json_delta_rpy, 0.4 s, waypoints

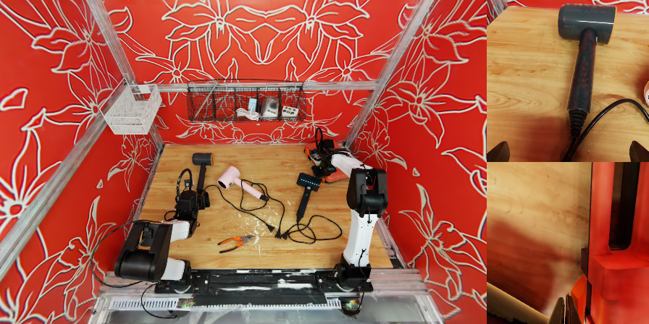R 475 -328 48, 29 -12 -95, 26 -95 19, 0. L 349 303 73, 86 12 -49, 14 -99 0, 96. Camera -137 68 877, 65 0 -76, -1 -100 -1

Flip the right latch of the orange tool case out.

{"right": {"position": {"x": 0.3, "y": -0.6, "z": 14.8}, "rotation": {"roll": -0.1, "pitch": 0.9, "yaw": -0.1}}, "left": {"position": {"x": 0.0, "y": 0.0, "z": 0.1}}}
